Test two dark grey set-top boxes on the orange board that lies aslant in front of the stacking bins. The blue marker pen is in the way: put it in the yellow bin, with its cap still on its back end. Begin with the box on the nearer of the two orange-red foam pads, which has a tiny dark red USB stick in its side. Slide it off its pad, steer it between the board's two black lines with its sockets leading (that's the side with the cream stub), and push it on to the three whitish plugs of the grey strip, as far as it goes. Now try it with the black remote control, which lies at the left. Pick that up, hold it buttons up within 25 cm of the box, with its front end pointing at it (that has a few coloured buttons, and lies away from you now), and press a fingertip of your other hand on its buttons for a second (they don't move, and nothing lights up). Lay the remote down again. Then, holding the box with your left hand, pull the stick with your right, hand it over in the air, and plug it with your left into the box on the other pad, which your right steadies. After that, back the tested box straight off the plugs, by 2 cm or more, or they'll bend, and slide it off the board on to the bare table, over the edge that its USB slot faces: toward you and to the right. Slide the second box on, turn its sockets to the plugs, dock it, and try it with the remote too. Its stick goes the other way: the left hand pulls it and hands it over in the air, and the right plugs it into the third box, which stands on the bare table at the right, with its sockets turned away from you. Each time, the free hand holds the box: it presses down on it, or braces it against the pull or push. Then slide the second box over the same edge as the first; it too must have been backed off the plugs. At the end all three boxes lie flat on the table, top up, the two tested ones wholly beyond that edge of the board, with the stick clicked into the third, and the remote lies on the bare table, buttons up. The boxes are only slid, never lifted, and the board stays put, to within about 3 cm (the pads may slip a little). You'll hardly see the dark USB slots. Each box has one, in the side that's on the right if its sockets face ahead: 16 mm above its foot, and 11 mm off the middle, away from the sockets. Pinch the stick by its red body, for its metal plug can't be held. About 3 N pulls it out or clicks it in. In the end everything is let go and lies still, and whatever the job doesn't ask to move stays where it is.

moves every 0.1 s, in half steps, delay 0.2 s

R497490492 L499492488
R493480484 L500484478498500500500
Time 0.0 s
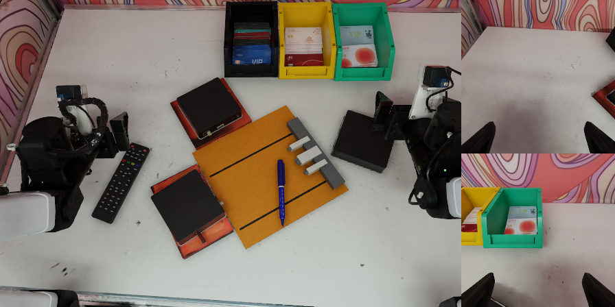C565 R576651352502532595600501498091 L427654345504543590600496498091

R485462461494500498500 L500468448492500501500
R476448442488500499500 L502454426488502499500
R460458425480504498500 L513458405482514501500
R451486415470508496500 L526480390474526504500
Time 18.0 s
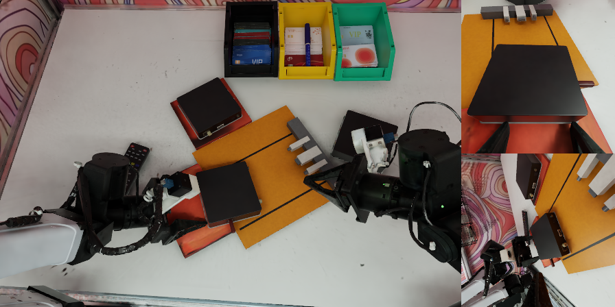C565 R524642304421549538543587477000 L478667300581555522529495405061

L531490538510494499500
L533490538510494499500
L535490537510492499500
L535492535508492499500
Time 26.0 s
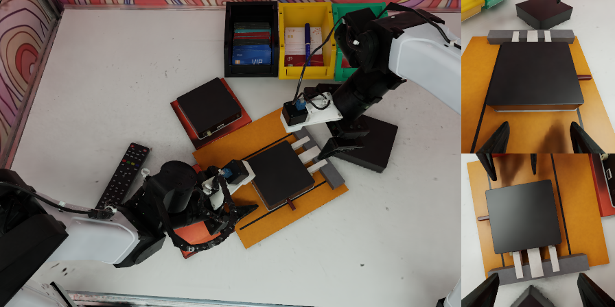C565 R530653328458590484462498592082 L500667307575553540547499412061

R509548483495490492500 L477504484
R507536481492494495500 L479506484
R503522482490498497500 L481506483
R503512482490498497500 L481506485
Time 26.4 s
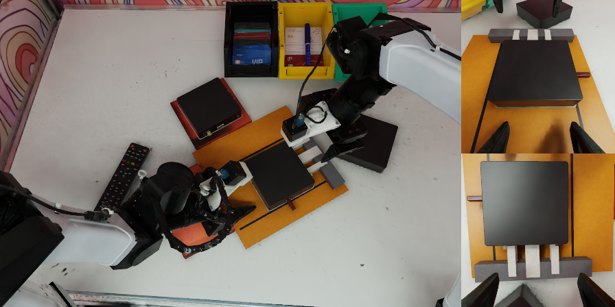C565 R531659329463592485454495589082 L499666307575553540548499412061

R502508478488500497500 L481506485
R502508476488500497500 L481508485
R504508476488502497500 L485508489
R502506478488502497500 L492504495
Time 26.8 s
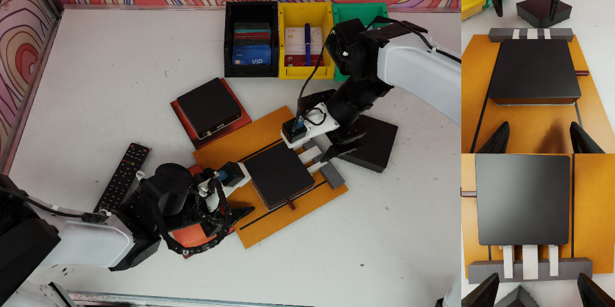C565 R531659330462592486453494588082 L498667306575553540547499412061

R502506480488500497500 L496500496
R501502484492500497500 L498500498
R499498492
R500494498 L498504498
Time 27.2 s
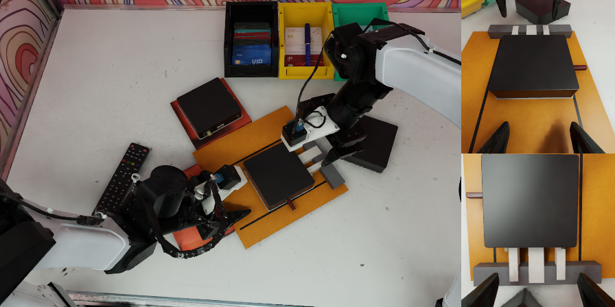C565 R532661327464591481453499588082 L497667305575553539547499412061

R500494502 L498504498
R500494504 L498504498
R500494506 L500504500
R500494506
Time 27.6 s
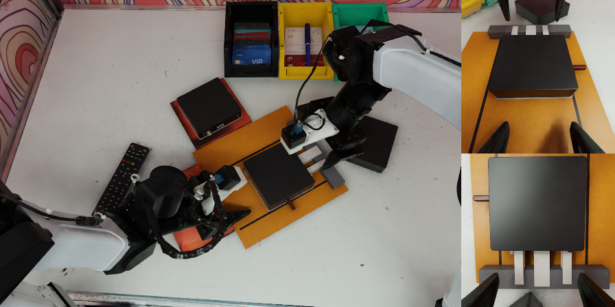C565 R532661326464591480453501588082 L497667305575553539547499412061

R500494506
R500494506
R500496504
R500496504
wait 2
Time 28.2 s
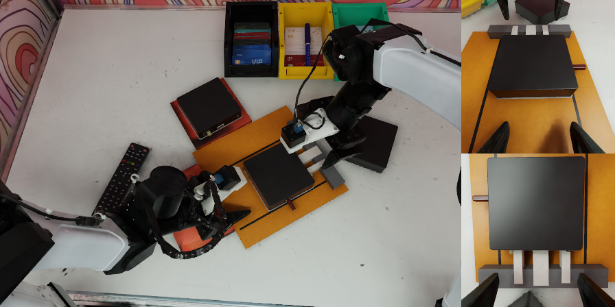C565 R532661326464591481453500588082 L497667305575553539547499412061

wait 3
R500510500500500502500
R498524500498500504500 L498502502
R492530499
R487538493 L498502502500498502500
R485540489
R483540487 L498502502
R479534488 L498502504
